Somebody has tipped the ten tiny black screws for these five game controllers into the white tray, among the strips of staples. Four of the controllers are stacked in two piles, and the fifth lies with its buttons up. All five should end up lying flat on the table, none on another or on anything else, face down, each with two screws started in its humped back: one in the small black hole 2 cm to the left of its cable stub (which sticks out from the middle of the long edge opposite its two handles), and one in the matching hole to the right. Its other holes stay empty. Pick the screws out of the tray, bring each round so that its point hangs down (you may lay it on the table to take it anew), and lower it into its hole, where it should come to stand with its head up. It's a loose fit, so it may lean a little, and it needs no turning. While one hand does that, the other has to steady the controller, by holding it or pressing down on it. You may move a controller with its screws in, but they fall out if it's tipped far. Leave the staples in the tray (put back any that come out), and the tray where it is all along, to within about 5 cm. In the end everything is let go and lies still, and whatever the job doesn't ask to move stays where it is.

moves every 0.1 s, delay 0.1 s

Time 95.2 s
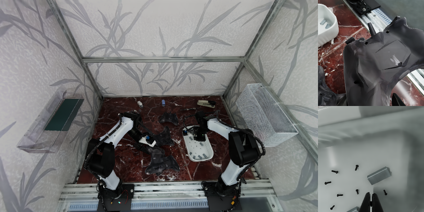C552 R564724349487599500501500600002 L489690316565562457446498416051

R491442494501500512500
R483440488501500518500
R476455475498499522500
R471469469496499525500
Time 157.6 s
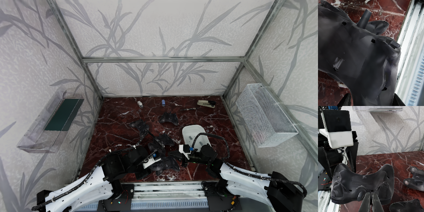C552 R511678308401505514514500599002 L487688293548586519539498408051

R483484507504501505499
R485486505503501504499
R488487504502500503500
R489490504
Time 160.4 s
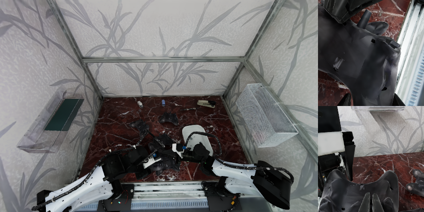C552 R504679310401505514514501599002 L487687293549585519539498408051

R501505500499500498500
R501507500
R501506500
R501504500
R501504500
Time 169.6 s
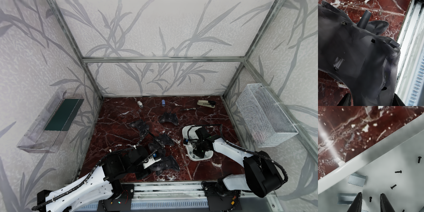C552 R560726327480597511539498592021 L487688293548586518539498408051

R501505500496508500493
R501503501497506500500
R500502501499504500500
hold
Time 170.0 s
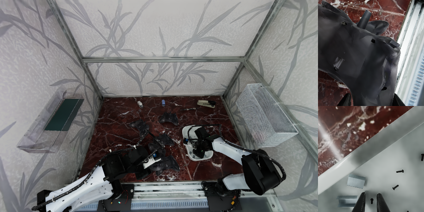C552 R561727327481598509544500590014 L487688293548586518539498408051

hold
hold
hold
R500502502499501500500
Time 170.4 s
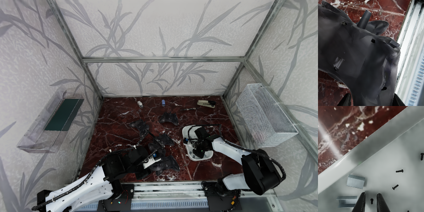C552 R561727327481598509546501589014 L487688293548586518539498408051

R500504502498500500500
R500504502
R499502501
R500502500
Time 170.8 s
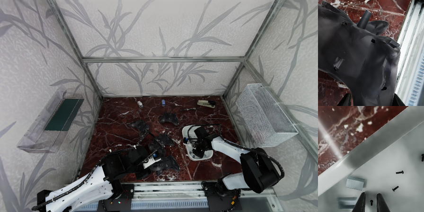C552 R560728327481598508546502589014 L487688293548586518539498408051

R500502500
R500502500
R500502500
R500502500
R500502500
R501502499
R501502499
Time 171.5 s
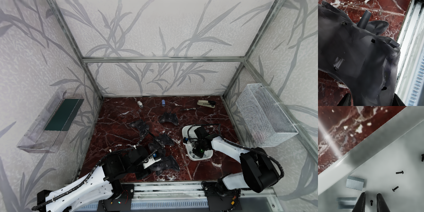C552 R560728327481598507546502589013 L487688293548586518539498408051

R501502499
R501502499
R501502499
R501501499
R500499500501500499500
R500500500501500499487
R500500500501500499487
R501500498
R502499498
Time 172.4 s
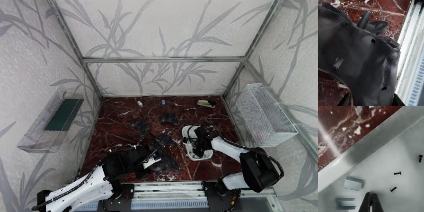C552 R560728328481598508546502589002 L487688293548586518539498408051

R502500498
R502500498
R502500498
R502500498
R502493498
R502487498
R501487498
R499488500
R498490503
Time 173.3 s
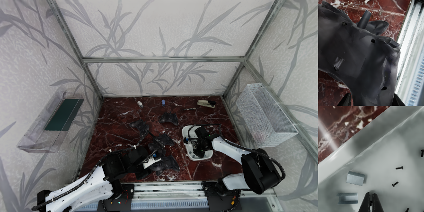C552 R561727327482598507546502589002 L487688293548586518539498408051

R497491505
R497490506
R497490506
R497491506
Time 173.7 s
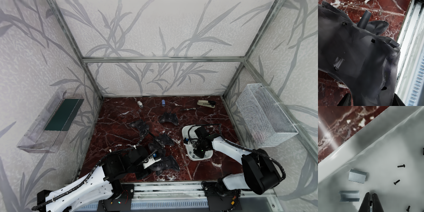C552 R561726326483598507546502589002 L487688293548586518539498408051

R498494503
R499498501
hold
hold
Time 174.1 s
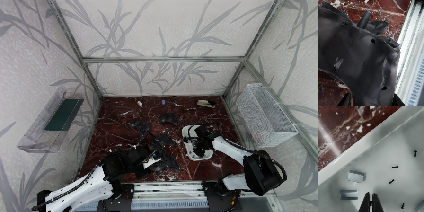C552 R561724328482598508546501589002 L487688293548586518539498408051

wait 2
R499477500501499503499
R498454500502499506499
R490442495504498513499
R483444487504496519499
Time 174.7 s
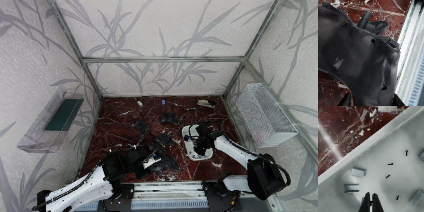C552 R560716329479597512546499589002 L487688293548586518539498408051

R479463474502494522499
R475475471501493523499
R471481473502493525499
R469485474503493526499
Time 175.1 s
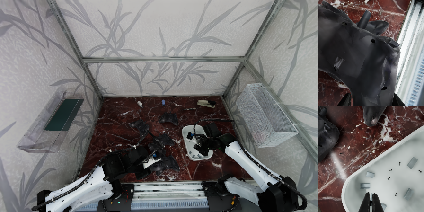C552 R554701324459589519542500591002 L487688293548586518539498408051

R467485477504493527499
R464481481506494529499
R464479483507494530499
R463477484508494530499
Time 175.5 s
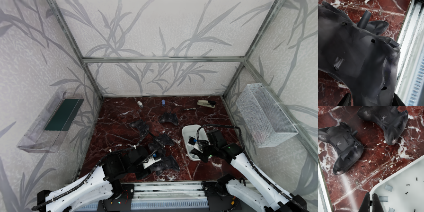C552 R547697316438576520536506593002 L487688293548586518539498408051

R463475485508494530499
R463473487508494530499
R464472488509495530499
R465470488509495531499
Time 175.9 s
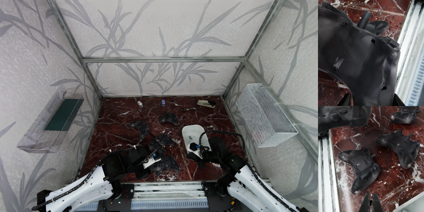C552 R538692309420556520529508595002 L487688293548586518539498408051

R466468488510496531499
R467464490511496532499
R467463492511497531499
R470463496511500530499
